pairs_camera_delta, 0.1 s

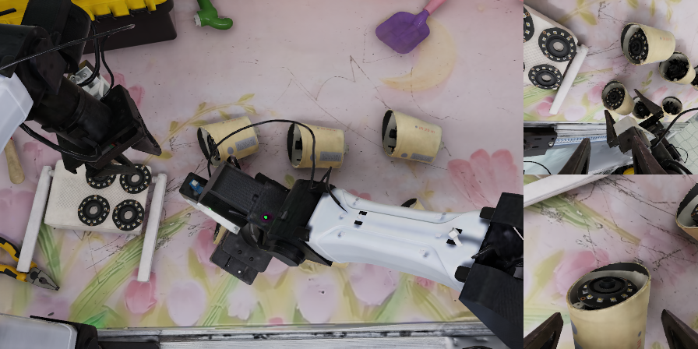R -26 79 842, -29 12 95, 47 -84 25, 93. L -156 -23 744, 44 37 82, 81 -55 -19, 40. Camera 861, -7 -33 -94

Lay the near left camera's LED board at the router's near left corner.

R: position x=+0 y=+5 z=+10 rotation rx=-0.2 ry=-0.6 rz=-1.1 grip=+1 | L: position x=+0 y=+0 z=+0 rotation rx=+0.1 ry=-0.1 rz=+0.1 grip=-1
